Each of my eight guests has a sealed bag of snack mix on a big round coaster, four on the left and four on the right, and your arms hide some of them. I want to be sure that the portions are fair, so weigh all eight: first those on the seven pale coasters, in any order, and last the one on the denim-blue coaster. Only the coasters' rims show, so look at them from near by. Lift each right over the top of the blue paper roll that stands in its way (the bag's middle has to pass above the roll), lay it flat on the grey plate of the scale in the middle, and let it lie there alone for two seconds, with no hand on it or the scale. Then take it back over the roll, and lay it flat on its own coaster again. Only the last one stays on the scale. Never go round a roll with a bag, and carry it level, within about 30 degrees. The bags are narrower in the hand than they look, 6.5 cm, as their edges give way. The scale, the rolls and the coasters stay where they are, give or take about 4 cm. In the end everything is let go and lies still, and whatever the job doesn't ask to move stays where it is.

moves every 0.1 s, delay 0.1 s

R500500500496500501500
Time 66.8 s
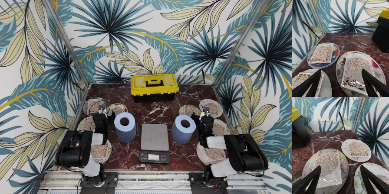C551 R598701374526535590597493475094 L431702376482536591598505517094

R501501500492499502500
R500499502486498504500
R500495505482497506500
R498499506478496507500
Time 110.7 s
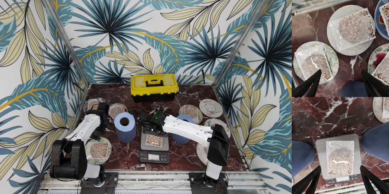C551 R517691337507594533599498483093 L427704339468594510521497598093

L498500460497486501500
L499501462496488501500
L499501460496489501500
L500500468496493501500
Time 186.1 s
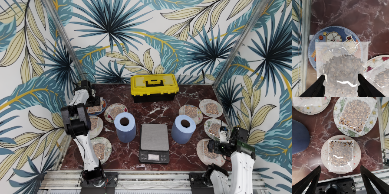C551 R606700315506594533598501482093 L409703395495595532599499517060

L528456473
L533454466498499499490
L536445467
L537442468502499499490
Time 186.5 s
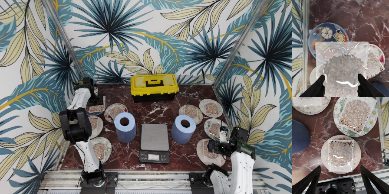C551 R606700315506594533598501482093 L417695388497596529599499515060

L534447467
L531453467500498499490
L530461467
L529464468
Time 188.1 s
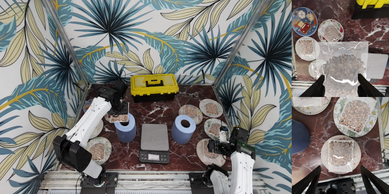C551 R606700315506594533598500482093 L465669355499596529600499507060

L530489481505494502490
L530489483505494501490
L532489488505494501490
L534490492505494501490
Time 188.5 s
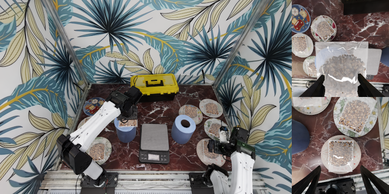C551 R606700315506594533598500482093 L480669347498595530600501505060

L535492495505494501490
L535494495505494501490
L534497495505494501490
L534500496505495501490
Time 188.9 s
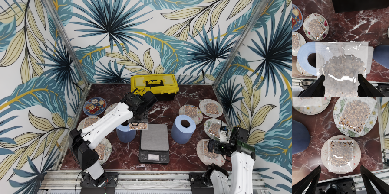C551 R606700315506594533598500482093 L494670344496595531600502505060

L532506496505495501490
L531509497505495501490
L528515498505495500490
L528517499505495498490
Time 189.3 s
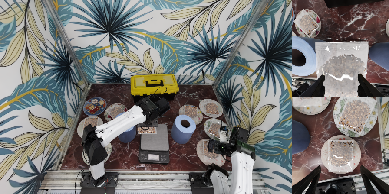C551 R606700315506594533598500482093 L504676341494595531600505505060

L524522500505495497490
L519529498505495498490
L515535497504495498490
L514537498504495498490
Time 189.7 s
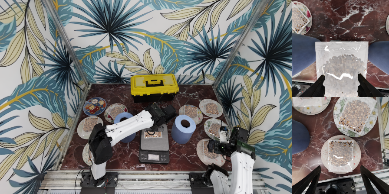C551 R606700315506594533598500482093 L512687338494595531600504507060

L510522502505496497490
L509519504505496497490
L507517504505496497490
L505520502504497498490
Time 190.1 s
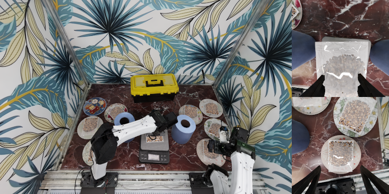C551 R606700315506594533598500482093 L514697337495595531600502509059

L504514502503497499490
L503511503504498499490
L503508503504498498490
L501509502503498499490
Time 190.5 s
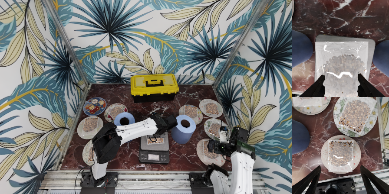C551 R606700315506594533598500482093 L515703337495595531600502510059

L500507502503498499490
L501506502503498499490
L500507502503498500490
L500506502503498500490
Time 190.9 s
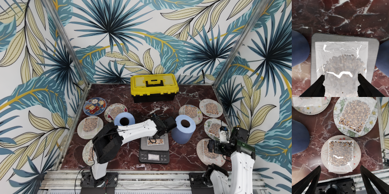C551 R606700315506594533598500482093 L515706337496595531600501510059

L500506501503498500490
L500504501503498501490
L499501501503498501490
L499499502503498501490
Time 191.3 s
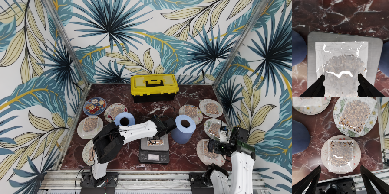C551 R606700315506594533598500482093 L516708337496595531599500510059

L498497502503498501490
L498497502503498501490
L497497502502499501490
L498497502
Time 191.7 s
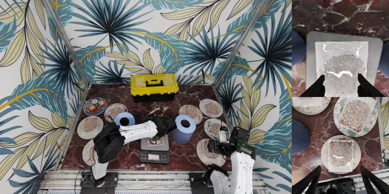C551 R606700315506594534598500482093 L516708337496595532599500511059

L498497501
L498498501
L498498500
L499498500
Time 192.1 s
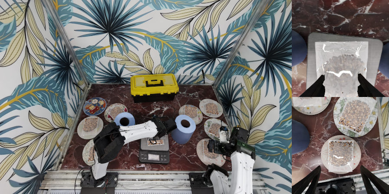C551 R606700315506594534598500482093 L516708337496594533599501511059

hold
hold
hold
hold
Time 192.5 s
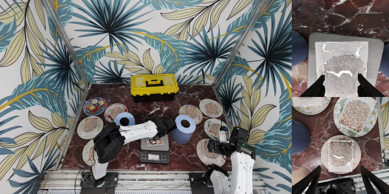C551 R606700315506594534598500482093 L515708337495594533599501511059

hold
hold
hold
L501498500
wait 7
L501498500501500499536
L501498500501500499536
L501490500501500499524
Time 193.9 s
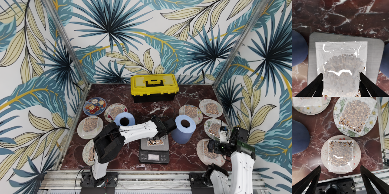C551 R606700315506594534598500482093 L515708337495594533599501511092

L500483500
L500470500
L500459500
L498453498
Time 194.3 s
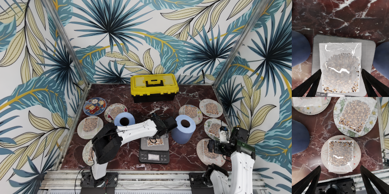C551 R606700315506594534598500482093 L517700338497594535599499511093

L494453496
L492471495498500504500
L491489494497499505500
L491502494497499505500
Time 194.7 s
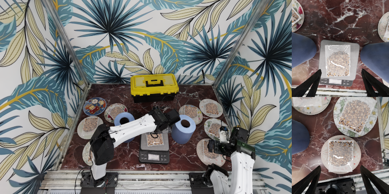C551 R606700315506594534598500482093 L517686338499593536599497511093

L494505496497499504500
L498505498498500503500
L499504499
L500504500
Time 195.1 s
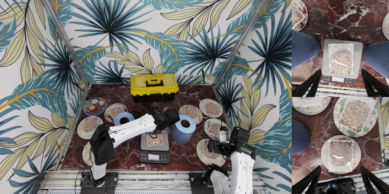C551 R606700315506594534598500482093 L515686337496594534599500511093

L501505500
L501505500
L502505500
L501504500
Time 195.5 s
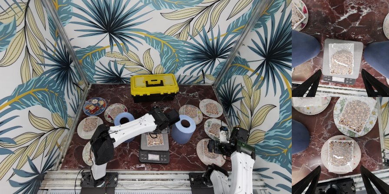C551 R606700315506594534598500482093 L515687337495594534599501511093

L501502500
hold
hold
hold
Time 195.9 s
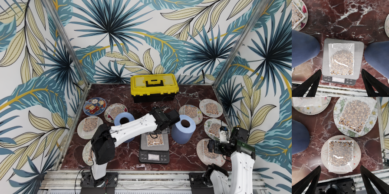C551 R606700315506594534598500482093 L515688337495594533599501511093

hold
hold
hold
hold
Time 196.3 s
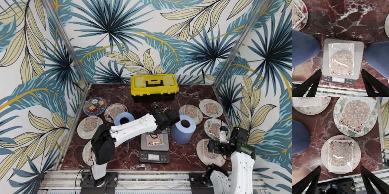C551 R606700315506594534598500482093 L515688337495594533599501511093

hold
hold
hold
hold
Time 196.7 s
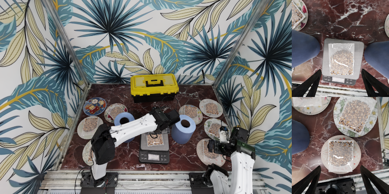C551 R606700315506594534598500482093 L515688337495594533599501511093

hold
hold
hold
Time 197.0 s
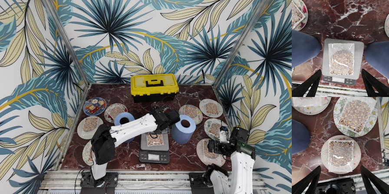C551 R606700315506594534598500482093 L515688337495594533599501511093

hold
hold
hold
hold
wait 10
done
